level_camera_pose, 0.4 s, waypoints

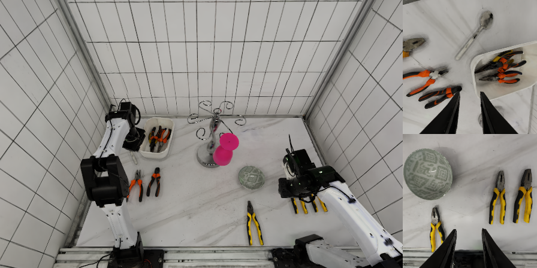R 322 748 344, 0 96 29, 100 0 0, 40. L -293 740 557, -4 97 23, 32 -20 92, 32. Camera 884, -1 76 65, 100 1 0
R581687336500596529600500500040 L427685389496597523532480592032

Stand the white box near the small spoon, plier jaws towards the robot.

L427686385497598518533484593034
